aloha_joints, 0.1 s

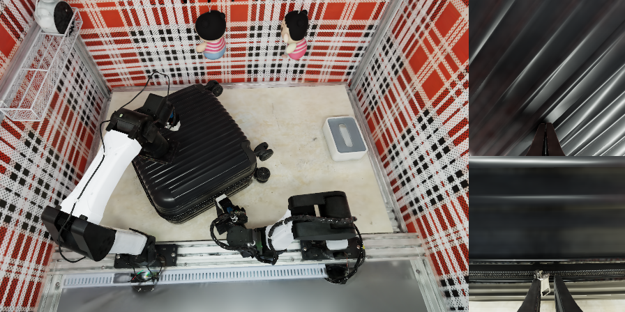R joints 90 108 30 60 60 13, 146 61 100, 86 48 -16, 48 -87 2, 16. L joints -22 79 84 -82 0 -3, 243 204 231, 21 -9 -97, -33 -94 1, 0. Camera -166 17 930, 50 -1 -86, -4 -100 -1
[-0.383, 1.371, 1.468, -1.432, 0.008, -0.053, 0.00, 1.577, 1.886, 0.527, 1.052, 1.042, 0.233, 0.18]

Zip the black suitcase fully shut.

[-0.380, 1.400, 1.425, -1.504, 0.005, -0.057, 0.00, 1.577, 1.886, 0.527, 1.052, 1.042, 0.234, 0.14]
